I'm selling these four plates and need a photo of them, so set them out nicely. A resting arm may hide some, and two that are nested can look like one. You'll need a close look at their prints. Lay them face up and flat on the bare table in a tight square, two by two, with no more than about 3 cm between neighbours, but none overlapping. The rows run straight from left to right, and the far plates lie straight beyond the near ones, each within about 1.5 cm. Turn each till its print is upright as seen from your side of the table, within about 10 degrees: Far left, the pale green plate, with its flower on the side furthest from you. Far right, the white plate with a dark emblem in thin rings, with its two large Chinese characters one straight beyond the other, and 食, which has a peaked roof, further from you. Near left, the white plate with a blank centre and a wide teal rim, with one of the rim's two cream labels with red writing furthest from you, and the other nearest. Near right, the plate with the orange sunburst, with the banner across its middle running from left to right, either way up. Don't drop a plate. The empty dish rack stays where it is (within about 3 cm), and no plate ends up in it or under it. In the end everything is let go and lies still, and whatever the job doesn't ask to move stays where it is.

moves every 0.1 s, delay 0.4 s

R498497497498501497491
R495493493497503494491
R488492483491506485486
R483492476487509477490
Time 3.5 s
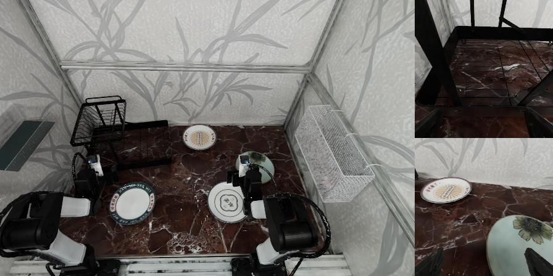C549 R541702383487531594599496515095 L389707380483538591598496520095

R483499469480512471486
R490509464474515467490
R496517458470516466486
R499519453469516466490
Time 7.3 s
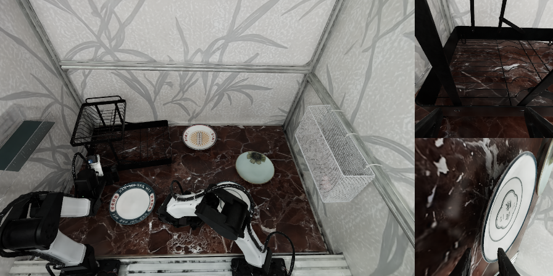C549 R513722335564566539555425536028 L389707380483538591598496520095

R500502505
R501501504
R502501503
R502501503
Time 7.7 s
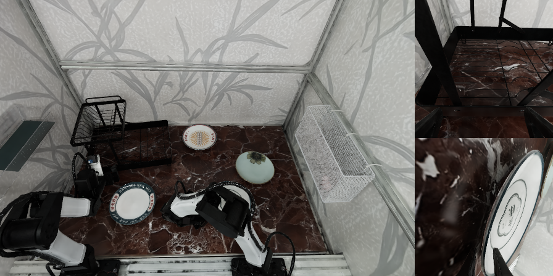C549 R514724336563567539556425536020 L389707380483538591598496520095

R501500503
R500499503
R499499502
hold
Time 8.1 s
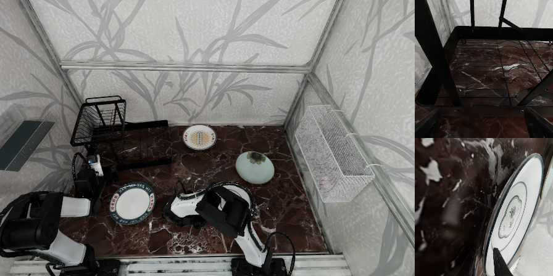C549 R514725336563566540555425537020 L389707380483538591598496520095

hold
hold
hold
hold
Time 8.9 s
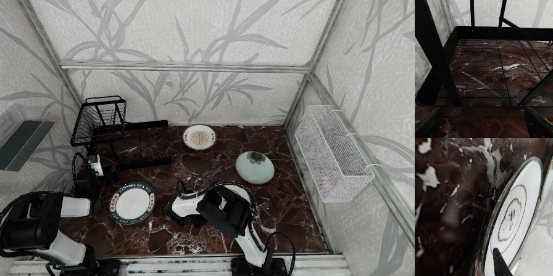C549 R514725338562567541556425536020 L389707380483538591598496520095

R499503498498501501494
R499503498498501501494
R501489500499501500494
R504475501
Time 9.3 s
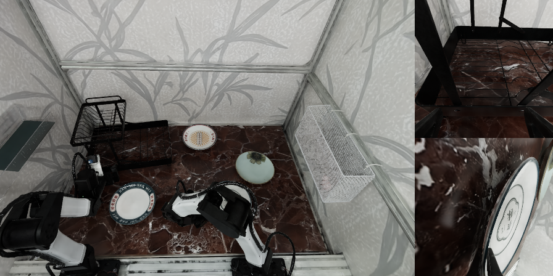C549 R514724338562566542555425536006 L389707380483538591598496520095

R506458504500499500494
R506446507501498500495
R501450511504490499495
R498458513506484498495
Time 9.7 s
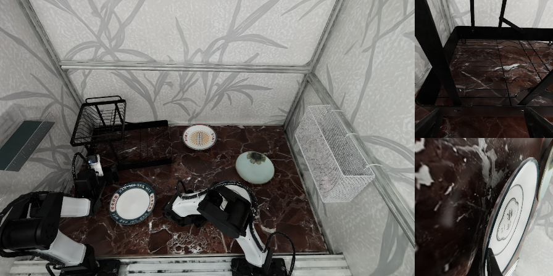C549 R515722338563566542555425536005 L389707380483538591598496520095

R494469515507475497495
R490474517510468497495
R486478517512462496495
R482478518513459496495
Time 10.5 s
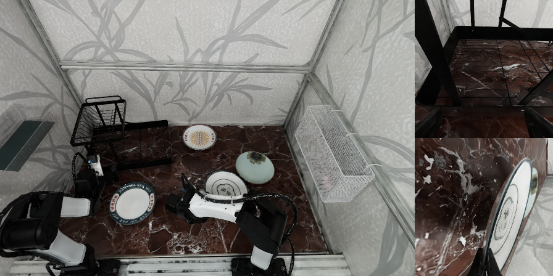C549 R513706340538570560547429553005 L389707380483538591598496520095

R479477517514463497495
R477477517513462498495
R476479516512460499495
R475480514511457499495
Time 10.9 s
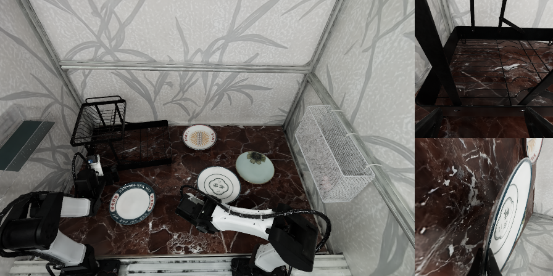C549 R512705341516567572525426563005 L389707380483538591598496520095

R472480513511454500495
R469478512512452501495
R466479511513453503495
R464479509513453504495
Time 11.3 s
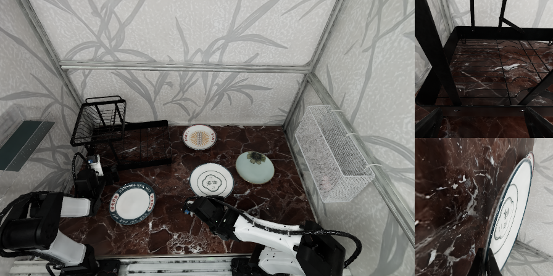C549 R512705343488564576494423564005 L389707380483538591598496520095

R464480509515458506495
R466480510516462507495
R470494506513470507495
R476505504510477506495
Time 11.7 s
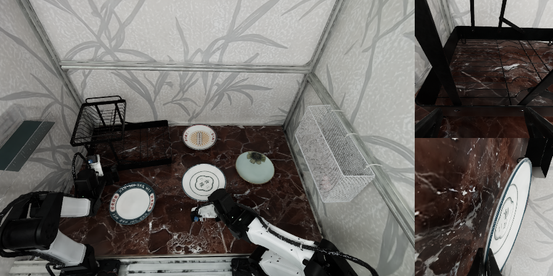C549 R510706345462565566468424556005 L389707380483538591598496520095

R481509503508484505495
R485508504507490505495
R487500508508494505495
R488497509508496506495
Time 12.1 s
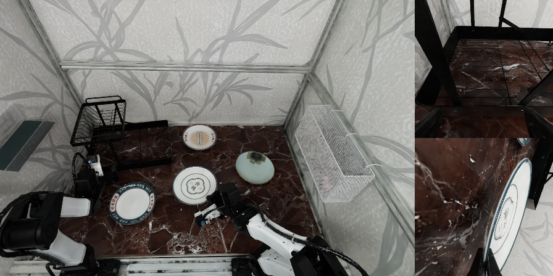C549 R506710346446564555456423545005 L389707380483538591598496520095

R490495509507498505495
R491496508506498505495
R492495506505499504495
R493494506504499504495
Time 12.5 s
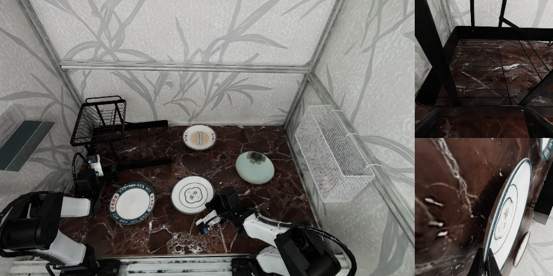C549 R506720343443567547449426544005 L389707380483538591598496520095

R494494505504499503495
R494493505503499503495
R494493505503499503495
R493493505503499503495
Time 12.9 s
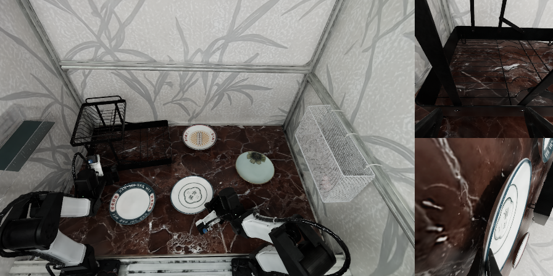C549 R505721343442566548450425543005 L389707380483538591598496520095

R494493505503499503495
R494493505503499503495
R495493504503499503495
R496493504503499503495
R497494503502499502495
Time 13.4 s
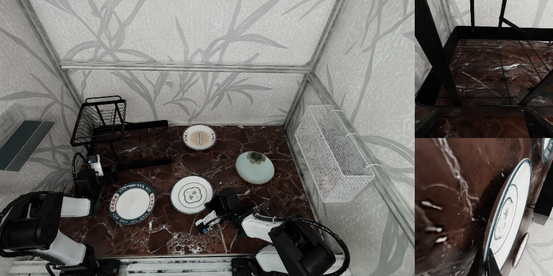C549 R505721343442565548450424542005 L389707380483538591598496520095

R498496502
R499498501
R499498501
R499498502
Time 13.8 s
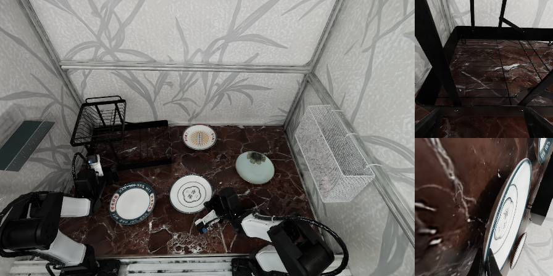C549 R504720344440563548451423541005 L389707380483538591598496520095

R500498502
R500498502
R499498502
R500498502
R500498502
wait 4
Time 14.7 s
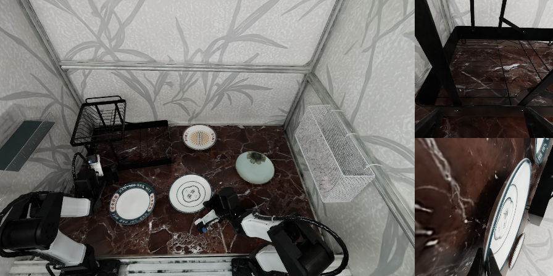C549 R504719344439563548452422540005 L389707380483538591598496520095

R499502501501501501495
R499502502502501501495
R499505502
R500508501
R502514497499501499495
R504519493497501498495
R506518491497501498495
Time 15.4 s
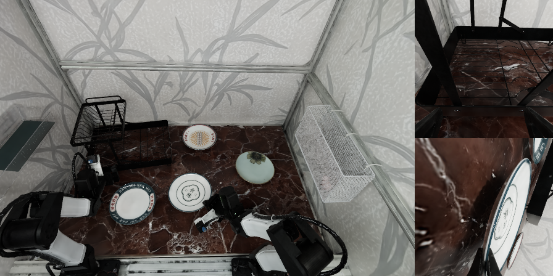C549 R503719345438561549452421539005 L389707380483538591598496520095

R506516491497501498495
R505511492498501498519
R505510493497501498519
R505510492497501498515
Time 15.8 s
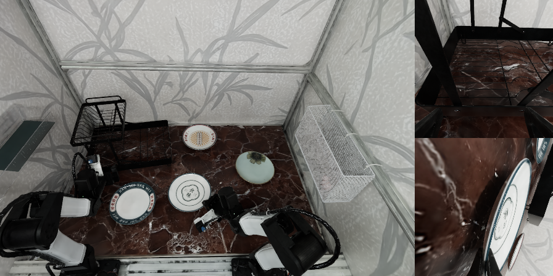C549 R503722345439562549452422540005 L389707380483538591598496520095

R506512491496501498500
R506512491496501498500
R506512491496501497500
R508508489496501497510
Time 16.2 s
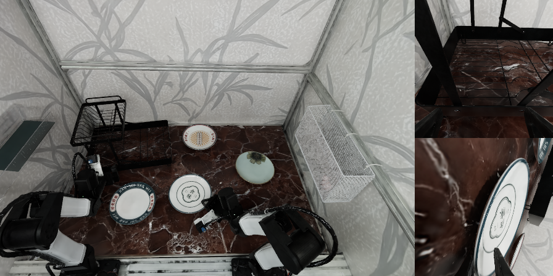C549 R503722346438561550452421539022 L389707380483538591598496520095

R511502488497501498510
R515491485497501498505
R518482483497501498500
R523470491496505497500
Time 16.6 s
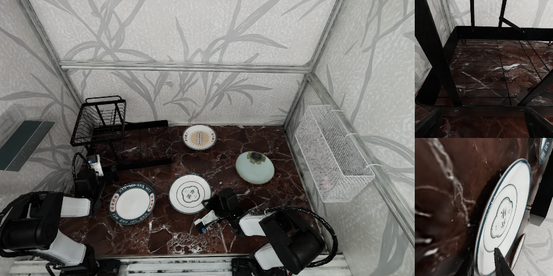C549 R503723345439562549452422539027 L389707380483538591598496520095

R528464499493508496500
R548475509490517495500
R566490512489524495500
R579509508487528495500
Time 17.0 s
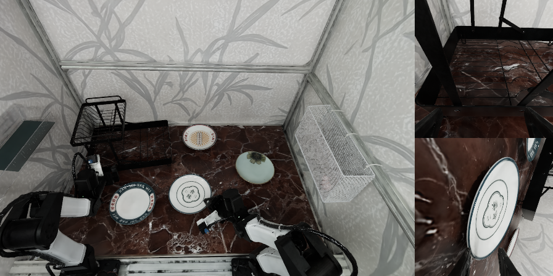C549 R507713343438558554455418537032 L389707380483538591598496520095

R580512507488527496500
R578502513493527498500
R576492519498526498500
R573492524500525499500
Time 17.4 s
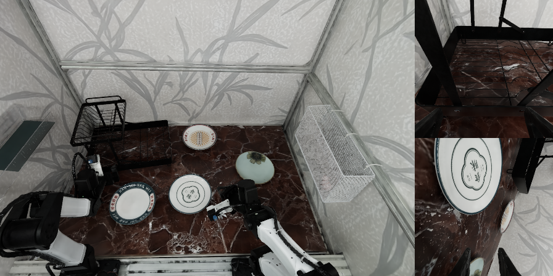C549 R526703352456560567466420549032 L389707380483538591598496520095

R571494527502524498500
R554506524501518499500
R539515522500513499500
R520519514499508500500
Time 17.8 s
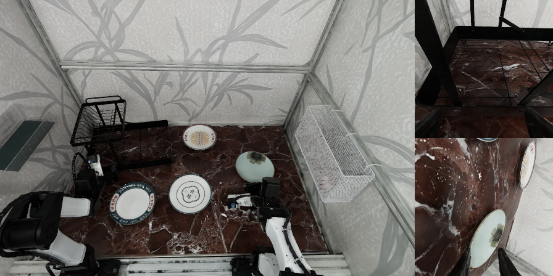C549 R554703358482564575484423562032 L389707380483538591598496520095

R511520510498505500500
R506511505499504500500
R504507501499503500500
R502504499
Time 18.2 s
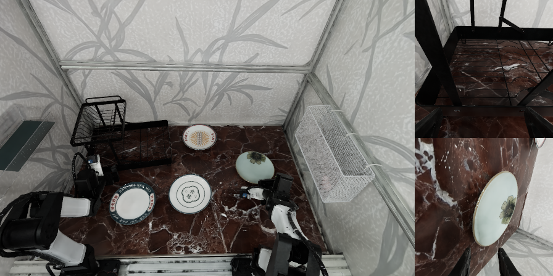C549 R566709364493567574494426567032 L389707380483538591598496520095

R501505497
R501506496498502501500
R501507496497502501500
R500506496497502501500
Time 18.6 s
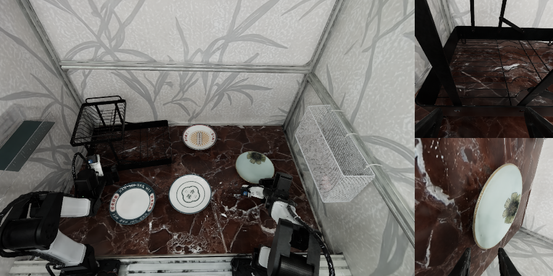C549 R568712367495566575495425566032 L389707380483538591598496520095

R500505497
R500504497
R500504497
R499503498
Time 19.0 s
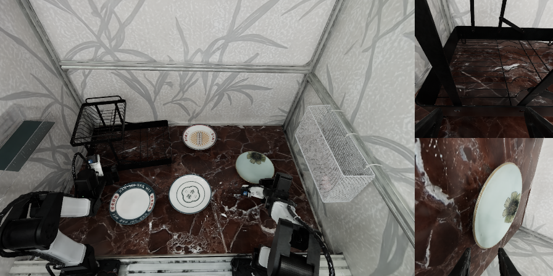C549 R568712367495566575496425566032 L389707380483538591598496520095

R499502499
hold
hold
hold
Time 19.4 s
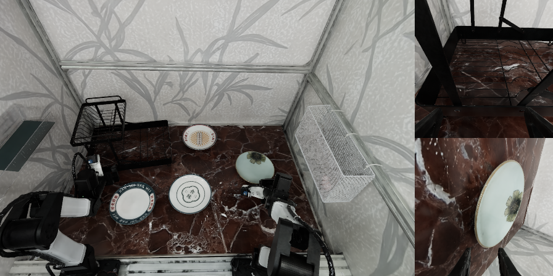C549 R569713366496567574497426567032 L389707380483538591598496520095

hold
hold
R500505504
R500511506
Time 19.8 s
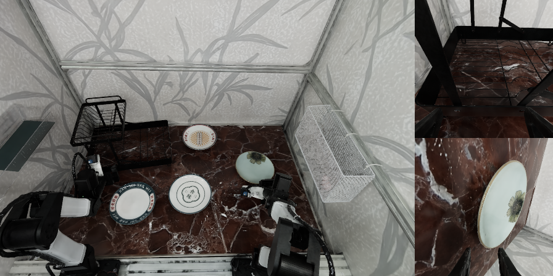C549 R569714366496568573498427568032 L389707380483538591598496520095

R501514509
R502513512503500499500
R501510515504500498500
R501508517505499498500
R501505518505499498500
R501502519505500498500
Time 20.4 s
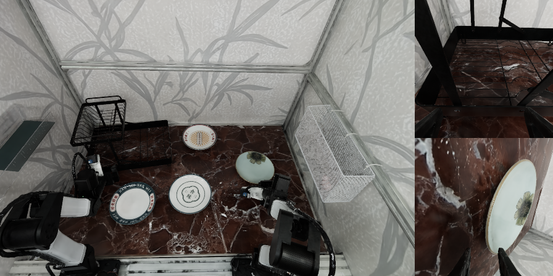C549 R569719366495571571499429571032 L389707380483538591598496520095

R501499519505500498492
R501499518504500499492
R501499515503500499491
R501499514503500499495
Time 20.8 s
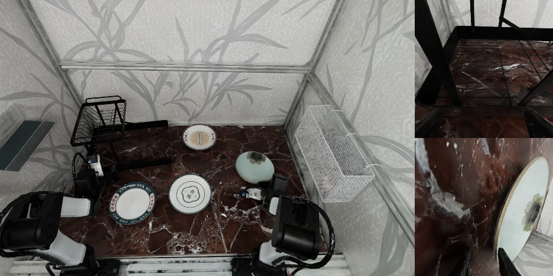C549 R569724370495570571498429570032 L389707380483538591598496520095

R500498510
R500498508
R500498505
R500497505
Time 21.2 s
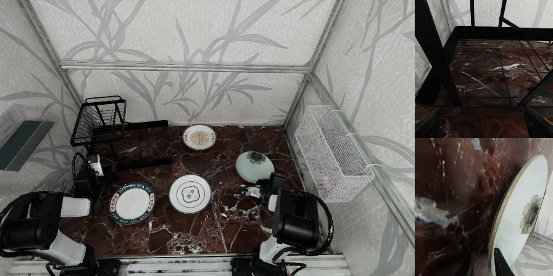C549 R569725373496569572498427569021 L389707380483538591598496520095

R499498504
R499498504
R500498504
R500498504
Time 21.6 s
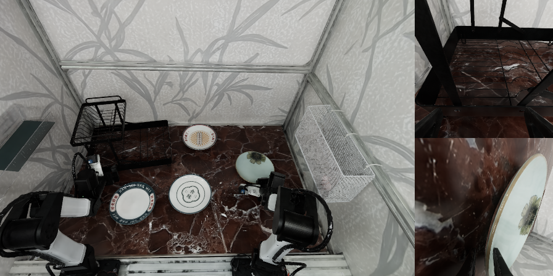C549 R569725374496568573497427568020 L389707380483538591598496520095

R500498503
R500498502
R500498501
R501498501
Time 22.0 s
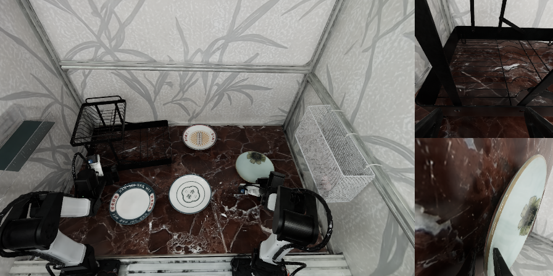C549 R569725375496568573497427568020 L389707380483538591598496520095

R501498501
R500498501
R501498501
R501498501
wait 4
R500498501
R500498501
R500498501500500500479
R500499500500500500479
R500499500500500500492
R499502497498500500493
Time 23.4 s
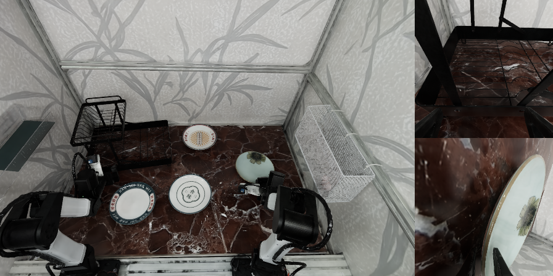C549 R569725375496568573497426568020 L389707380483538591598496520095

R499502497498500500493
R500486503501500500493
R500470509503500499493
R500449515506499499493
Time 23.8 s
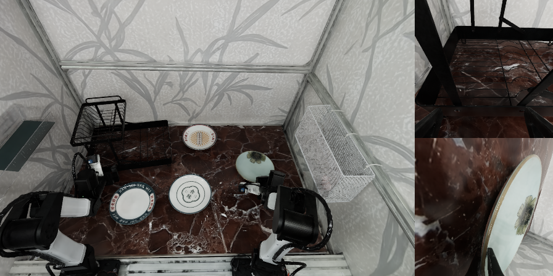C549 R569724376496567574497426567008 L389707380483538591598496520095

R500436520507499499494
R494434523509497499494
R489429531514495498494
R478438534518491498494
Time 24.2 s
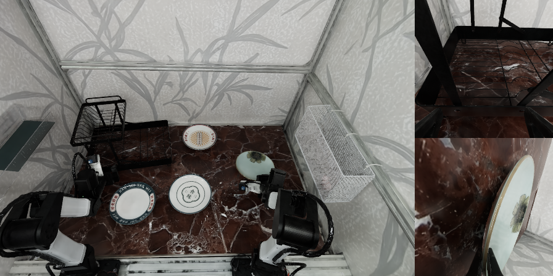C549 R569719376496568574497426567006 L389707380483538591598496520095

R469448534519488498494
R457458534519485499494
R448460537521482500494
R449459541523482501494
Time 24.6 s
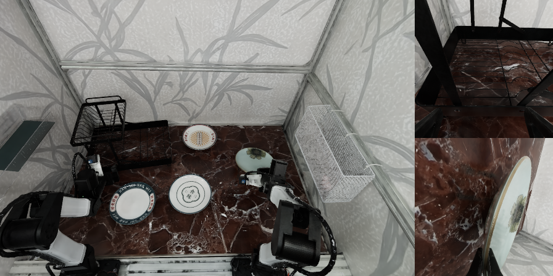C549 R565708379494569572495428569006 L389707380483538591598496520095

R454458544525483501494
R466469541523487502494
R474478538521490502494
R483488532519493502494
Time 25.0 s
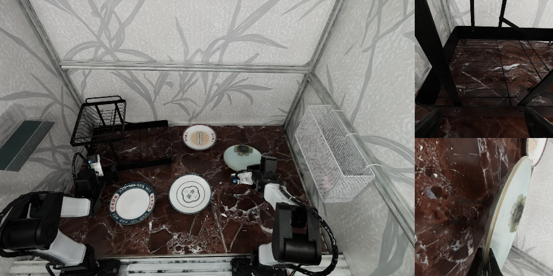C549 R553708380484569571486428567006 L389707380483538591598496520095

R489496526516495501494
R492497520514496501494
R493498518513496501494
R493496517512496501494
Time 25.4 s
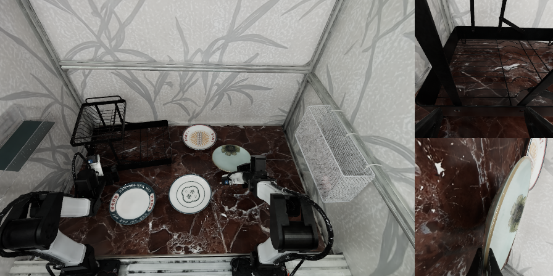C549 R543713383475568569480427565006 L389707380483538591598496520095

R494502511509496501494
R494500508507497501494
R494498507506497501494
R494497506505497501494
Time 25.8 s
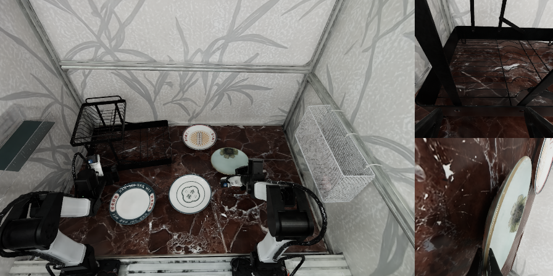C549 R542719384475568569479427565006 L389707380483538591598496520095

R494497505505497501494
R494497505505497501494
R494497505505497501494
R495496505504497501494
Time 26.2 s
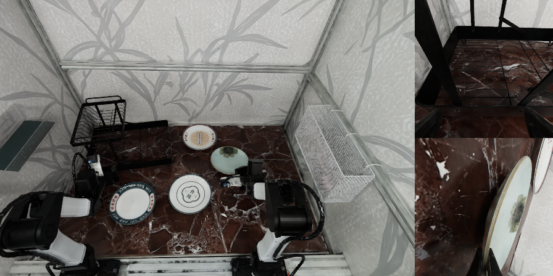C549 R542720385475566571479425563006 L389707380483538591598496520095

R495495504504497501494
R496495503503497500494
R497495503503498500494
R498494503503499500494
